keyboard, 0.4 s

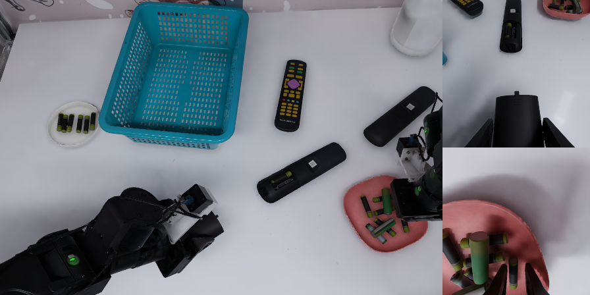R 322 700 233, 0 100 1, 100 0 4, 18. L -61 646 190, 63 67 39, 54 -1 -84, 50. Camera 724, -3 88 47, 100 3 0

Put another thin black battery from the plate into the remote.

R> x1 L> x2
